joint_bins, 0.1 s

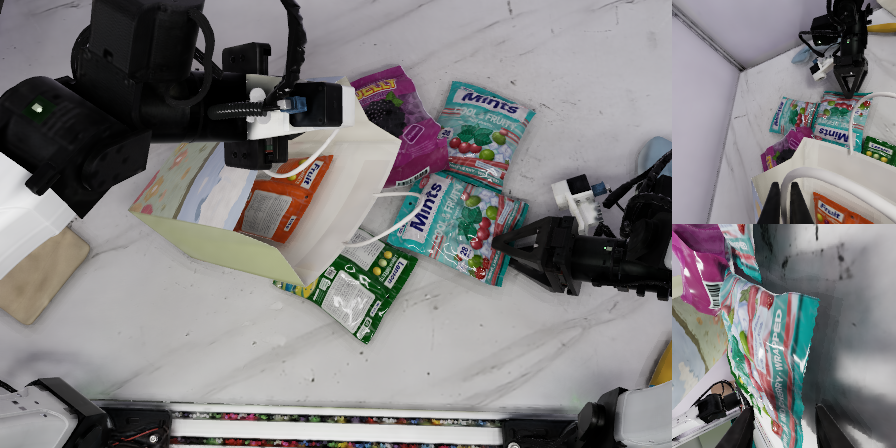R joints -17 96 32 -25 -59 3, 246 -221 30, 26 83 -50, -19 -47 -86, 41. L joints -32 80 78 -34 31 56, 289 16 303, 30 -81 -51, -87 -1 -50, 4. Camera -2 -4 788, 35 1 -94, 3 -100 0

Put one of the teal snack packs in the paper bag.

130 128 128 132 128 132 99 128 128 128 128 128 128 4
